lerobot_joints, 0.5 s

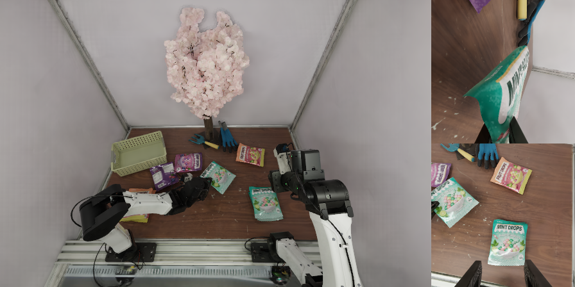R joints 6 52 84 -83 -2 -3, 191 -278 311, 62 11 -78, 16 -99 -1, 46. L joints -57 95 42 21 -22 -102, 290 -24 93, 74 -45 -50, 42 -27 87, 16. Camera -125 -71 871, 65 2 -76, 1 -100 -2
{"right_j1.pos": 6.0, "right_j2.pos": 52.4, "right_j3.pos": 84.2, "right_j4.pos": -82.7, "right_j5.pos": -2.3, "right_j6.pos": -2.5, "right_grip.pos": 50, "left_j1.pos": -57.3, "left_j2.pos": 95.0, "left_j3.pos": 42.2, "left_j4.pos": 20.9, "left_j5.pos": -22.1, "left_j6.pos": -102.2, "left_grip.pos": 17}

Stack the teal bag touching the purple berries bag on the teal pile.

{"right_j1.pos": 6.0, "right_j2.pos": 52.4, "right_j3.pos": 84.2, "right_j4.pos": -82.7, "right_j5.pos": -2.3, "right_j6.pos": -2.5, "right_grip.pos": 50, "left_j1.pos": -57.2, "left_j2.pos": 95.0, "left_j3.pos": 42.0, "left_j4.pos": 21.8, "left_j5.pos": -21.6, "left_j6.pos": -101.7, "left_grip.pos": 0}
